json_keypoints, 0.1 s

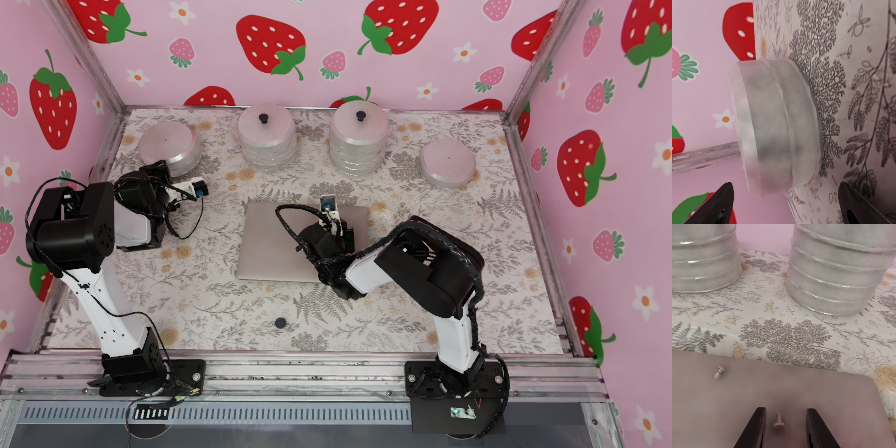R 354 -51 45, 91 1 -40, 4 -100 8, 28. L 479 371 46, 92 10 -37, -37 -4 -93, 71. Camera -144 -49 891, 50 -1 -87, 0 -100 2
{"right": {"points": [244.1, -51.7, 93.7, 352.9, -26.5, 43.4, 355.0, -74.8, 47.1]}, "left": {"points": [368.1, 359.6, 90.7, 461.7, 369.5, 3.4, 495.8, 373.2, 88.2]}}

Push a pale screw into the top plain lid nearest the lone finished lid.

{"right": {"points": [243.4, -47.8, 87.3, 352.9, -23.3, 38.5, 352.9, -71.2, 37.8]}, "left": {"points": [373.6, 361.1, 95.8, 470.6, 373.6, 12.6, 501.0, 377.4, 98.9]}}
